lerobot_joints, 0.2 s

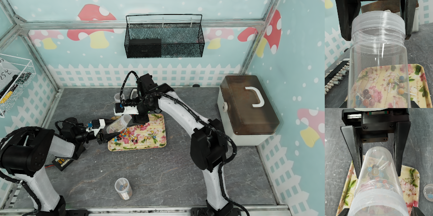R joints 35 118 110 -55 -36 -67, 351 53 201, -1 69 -72, 94 25 23, 56. L joints -6 107 33 68 66 21, 348 118 140, 32 -95 -5, -92 -30 -27, 55. Camera -123 -80 864, 63 -2 -78, -2 -100 1
{"right_j1.pos": 35.1, "right_j2.pos": 117.5, "right_j3.pos": 110.2, "right_j4.pos": -54.8, "right_j5.pos": -35.5, "right_j6.pos": -67.1, "right_grip.pos": 60, "left_j1.pos": -5.8, "left_j2.pos": 107.2, "left_j3.pos": 32.8, "left_j4.pos": 68.1, "left_j5.pos": 65.9, "left_j6.pos": 21.2, "left_grip.pos": 59}

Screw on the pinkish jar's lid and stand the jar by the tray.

{"right_j1.pos": 36.1, "right_j2.pos": 118.4, "right_j3.pos": 109.5, "right_j4.pos": -52.7, "right_j5.pos": -34.6, "right_j6.pos": -66.3, "right_grip.pos": 48, "left_j1.pos": -5.8, "left_j2.pos": 107.2, "left_j3.pos": 32.8, "left_j4.pos": 68.1, "left_j5.pos": 66.0, "left_j6.pos": 21.2, "left_grip.pos": 16}
